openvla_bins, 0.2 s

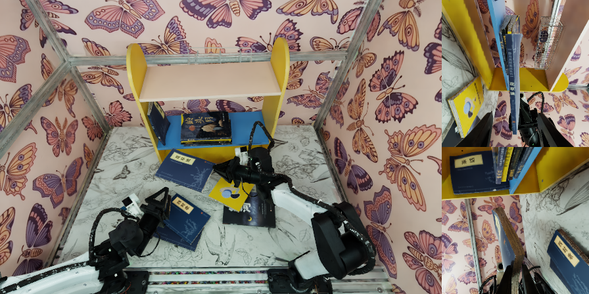R -17 78 814, -88 -12 46, 25 70 66, 11. L -181 160 746, 36 -69 63, 2 -66 -75, 51. Camera 882, -1 -64 -77

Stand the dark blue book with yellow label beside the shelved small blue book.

128 128 128 128 128 128 0 132 129 127 128 130 130 137
